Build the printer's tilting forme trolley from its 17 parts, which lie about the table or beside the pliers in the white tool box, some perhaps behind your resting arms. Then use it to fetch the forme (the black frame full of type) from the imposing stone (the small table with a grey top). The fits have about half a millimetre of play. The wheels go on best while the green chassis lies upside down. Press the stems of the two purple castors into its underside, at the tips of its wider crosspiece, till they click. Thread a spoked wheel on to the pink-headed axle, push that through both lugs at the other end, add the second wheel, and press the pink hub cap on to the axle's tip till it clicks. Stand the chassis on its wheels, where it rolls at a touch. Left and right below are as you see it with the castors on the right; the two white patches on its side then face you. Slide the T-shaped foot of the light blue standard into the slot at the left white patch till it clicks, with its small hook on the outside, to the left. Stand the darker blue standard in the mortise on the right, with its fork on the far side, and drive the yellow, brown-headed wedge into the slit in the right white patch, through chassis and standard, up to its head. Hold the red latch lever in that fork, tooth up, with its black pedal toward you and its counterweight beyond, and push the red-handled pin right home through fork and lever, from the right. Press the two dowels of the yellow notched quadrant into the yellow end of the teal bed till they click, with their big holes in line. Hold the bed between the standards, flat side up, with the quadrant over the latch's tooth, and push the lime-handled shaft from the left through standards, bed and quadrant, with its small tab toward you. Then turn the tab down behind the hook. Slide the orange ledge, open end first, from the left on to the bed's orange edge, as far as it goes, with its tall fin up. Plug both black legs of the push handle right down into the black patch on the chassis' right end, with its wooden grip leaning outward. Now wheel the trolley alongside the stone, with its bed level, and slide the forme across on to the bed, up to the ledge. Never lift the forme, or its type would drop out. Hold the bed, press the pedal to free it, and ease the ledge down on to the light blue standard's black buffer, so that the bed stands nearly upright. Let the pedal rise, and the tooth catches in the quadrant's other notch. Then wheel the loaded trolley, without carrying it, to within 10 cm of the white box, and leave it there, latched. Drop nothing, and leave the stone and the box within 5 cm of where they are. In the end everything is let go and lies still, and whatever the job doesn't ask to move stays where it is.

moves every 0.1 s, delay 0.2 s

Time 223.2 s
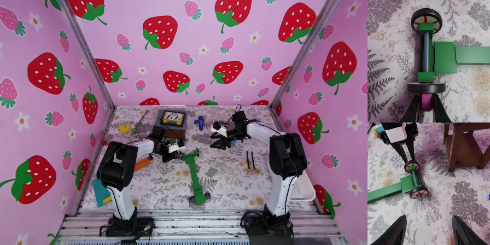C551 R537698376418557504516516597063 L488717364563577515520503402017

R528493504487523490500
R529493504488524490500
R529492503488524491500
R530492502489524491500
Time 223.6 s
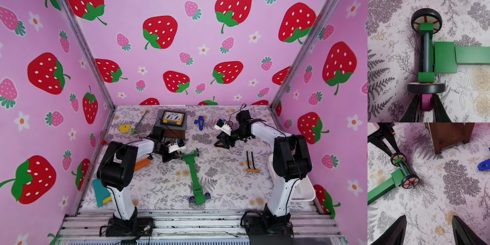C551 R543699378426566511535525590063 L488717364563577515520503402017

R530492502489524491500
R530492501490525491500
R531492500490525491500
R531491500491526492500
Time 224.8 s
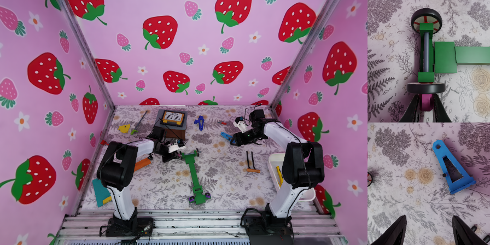C551 R571701378462589525590530532063 L488717364563576515520503402017

R514488498500512496500
R512487499501511497500
R513486499502511497500
R513486499502511497500
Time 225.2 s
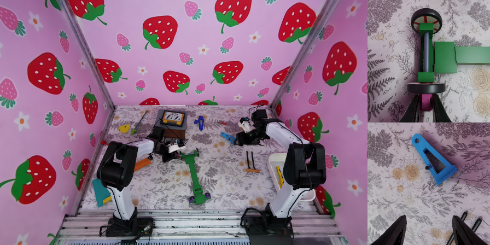C551 R574702377468591525594528521063 L488717364563576515520503402017

R513486499502510497500
R513486499502510497500
R510486499502508497500
R507486500503506498500
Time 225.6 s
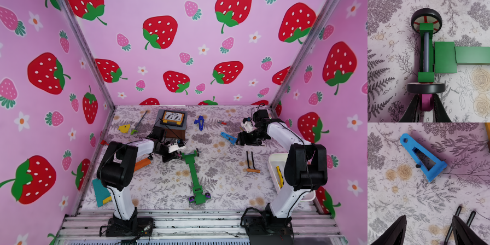C551 R577702376472593525596526512063 L488717364563576515520503402017

R505486500504504499500
R504486501504503499500
R503486501505502499500
R503486502505502499500
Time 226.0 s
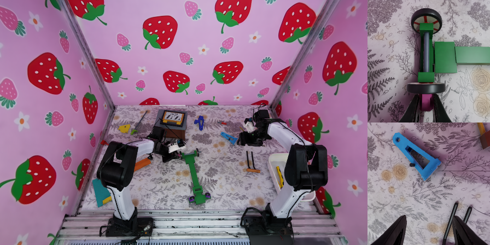C551 R579702376474593525597524508063 L488717364563576515520503402017

R502487502504502499500
R502492503503501500500
R501498502
R500500502
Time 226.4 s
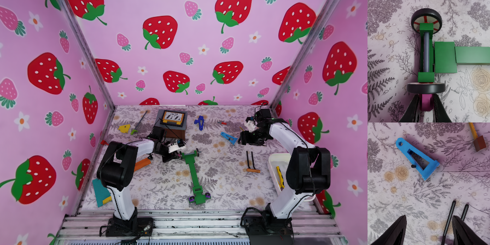C551 R579699376476593529597523507063 L488717364563576515520503402017

hold
hold
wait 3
R509500499498507498500
R519499496497515496500
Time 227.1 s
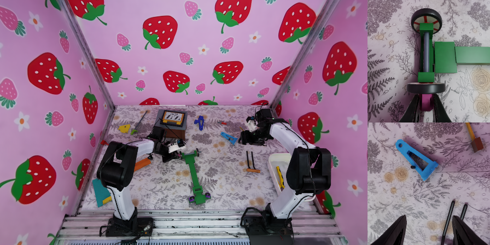C551 R580698376476592529597523507063 L488717364563576515520503402017

R528498493495521494500
R533496489495525493500
R534495486495526492500
R534495484495527492500
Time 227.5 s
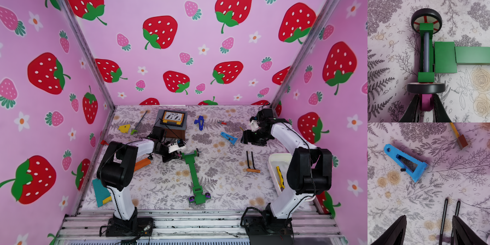C551 R585698376484594530598520491063 L488717364563576515520503402017

R534496481494527491500
R534498479494527491500
R534497478494527491500
R534496477495528491500
